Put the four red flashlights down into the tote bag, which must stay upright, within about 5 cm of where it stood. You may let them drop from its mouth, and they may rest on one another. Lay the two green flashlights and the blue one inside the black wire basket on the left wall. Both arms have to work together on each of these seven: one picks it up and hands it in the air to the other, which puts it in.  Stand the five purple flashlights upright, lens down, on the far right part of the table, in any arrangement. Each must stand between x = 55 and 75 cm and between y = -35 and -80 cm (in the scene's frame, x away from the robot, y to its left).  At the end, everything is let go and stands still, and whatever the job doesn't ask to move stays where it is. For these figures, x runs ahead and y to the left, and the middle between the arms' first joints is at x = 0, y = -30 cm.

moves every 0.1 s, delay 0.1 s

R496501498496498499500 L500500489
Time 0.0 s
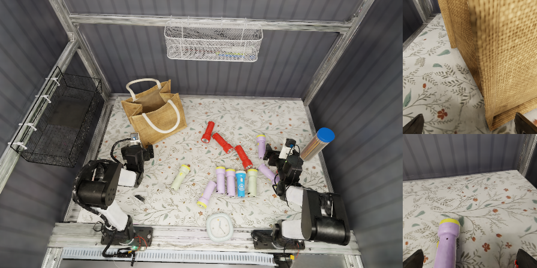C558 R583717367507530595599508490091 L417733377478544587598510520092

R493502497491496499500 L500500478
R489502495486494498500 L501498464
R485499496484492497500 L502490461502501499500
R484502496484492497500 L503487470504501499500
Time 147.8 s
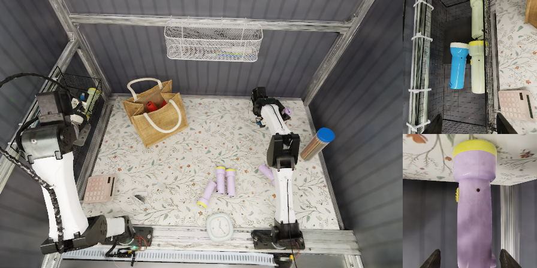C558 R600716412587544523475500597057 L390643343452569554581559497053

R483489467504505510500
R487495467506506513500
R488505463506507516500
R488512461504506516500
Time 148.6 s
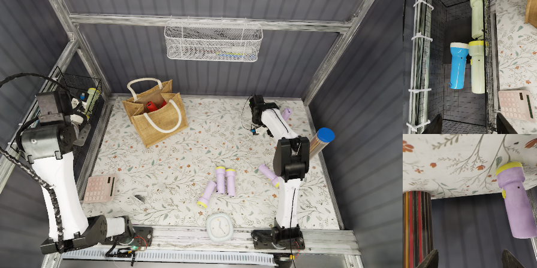C558 R593714390577561518489484598061 L390643343452569554581559497053

R481510468503515518500
R480513463501518520500
R479512458500520520500
R478511457500522521500
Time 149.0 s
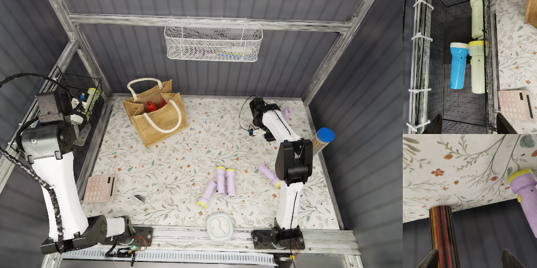C558 R589716382568572512506478597061 L390643343452569554581559497053

R478510457500522521500
R477511456499522521500
R477510456499523521500
R477510457499523521500
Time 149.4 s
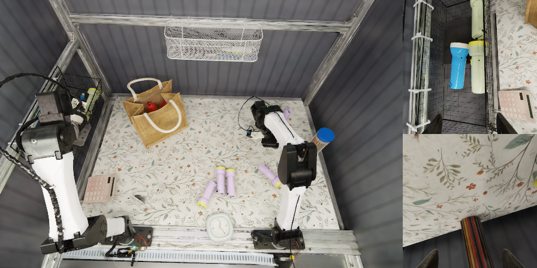C558 R583718370553585502532478592061 L390643343452569554581559497053

R478510458499523522500
R478509458499523522500
R478508460499523521500
R483506472499518516500
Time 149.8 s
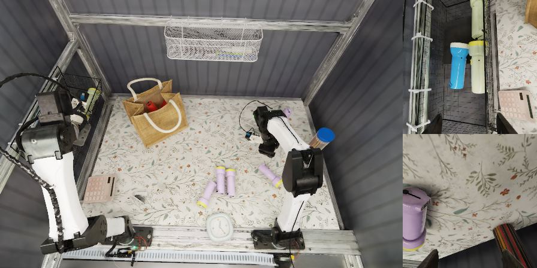C558 R578720360538592495551483584061 L390643343452569554581559497053

R484506477499516515500
R485507480499515514500
R487507479499514513500
R488505483500512512500
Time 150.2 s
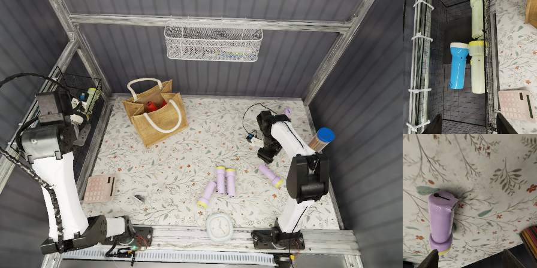C558 R575722353526596491564489576061 L390643343452569554581559497053

R488503487500510511500
R489503489500509510500
R489503490499509509500
R490504490499508508500
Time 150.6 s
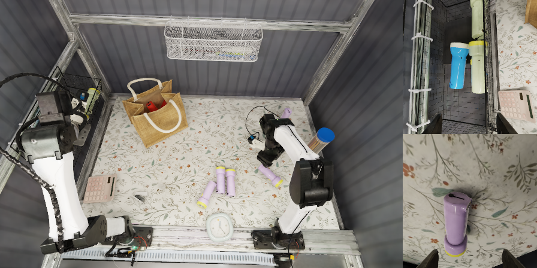C558 R573722349518598491571493570061 L390643343452569554581559497053

R490503490499508508500
R492503491499507507500
R493501495499505506500
R494501497499504505500
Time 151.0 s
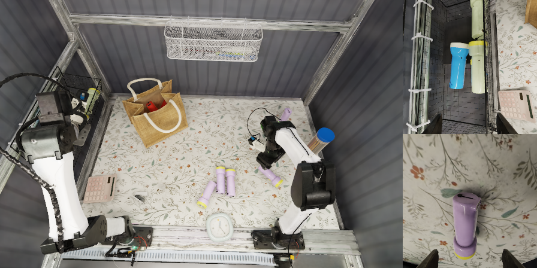C558 R571723346513599490575496566061 L390643343452569554581559497053

R494501498499503504500
R495501498499502504500
R495501498499502503500
R496501498499502503500
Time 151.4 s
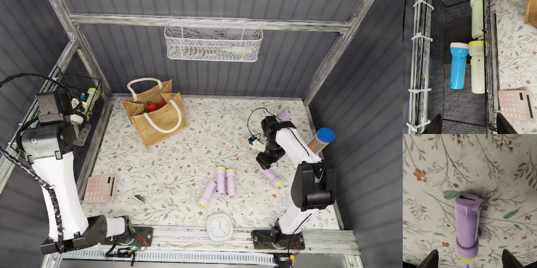C558 R570723346511599490576498565061 L390643343452569554581559497053

R498501498
R499501498
hold
hold
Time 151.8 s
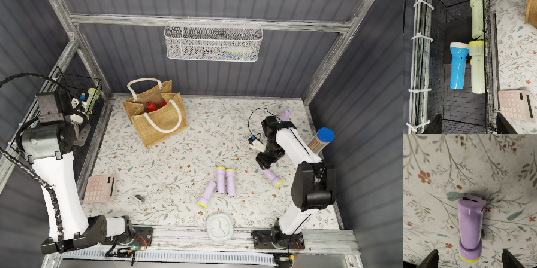C558 R570723346509599490577500564061 L390643343452569554581559497053

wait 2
R501509499
R502518499
R502530499
R502537502501499499500
